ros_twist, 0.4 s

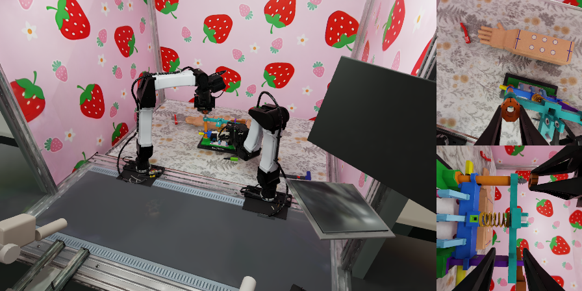R 274 -47 152, 85 53 -2, 1 2 100, 45. L 301 90 206, 46 14 -88, 29 -96 -1, 26. Camera -871 -350 872, 78 25 -58, 30 -95 0

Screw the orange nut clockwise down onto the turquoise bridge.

right_twist: {linear: {x: 0.004, y: 0.003, z: -0.001}, angular: {x: 0.00, y: 0.00, z: 0.00}}
right_gripper: {position: 0.045}
left_twist: {linear: {x: -0.001, y: -0.001, z: 0.000}, angular: {x: 0.00, y: 0.00, z: 0.00}}
left_gripper: {position: 0.000}
